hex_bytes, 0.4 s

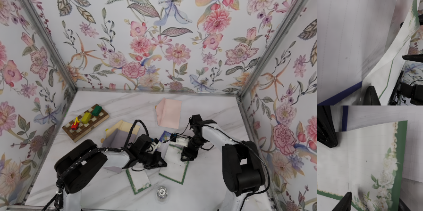R 140 830 334, -36 92 -14, 33 27 91, 56. L 39 849 292, 81 58 -7, 57 -82 -7, 0. Camera 861, 1 78 62, 100 -1 0

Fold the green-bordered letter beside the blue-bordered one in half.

82B75D7658808038326AB800800800800800800FFF
